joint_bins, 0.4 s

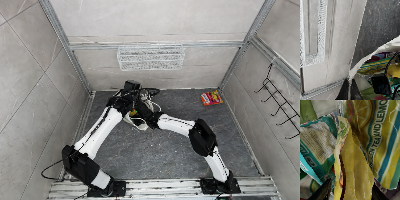R joints 51 128 101 -15 9 9, 400 156 122, 58 47 -67, 62 -78 -2, 57. L joints -27 88 89 -37 -18 62, 422 146 323, 82 -8 -57, -57 -22 -79, 3. Camera -112 70 903, 64 -1 -77, -2 -100 -1

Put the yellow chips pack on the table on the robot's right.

127 128 128 128 128 128 160 128 128 129 128 128 128 0
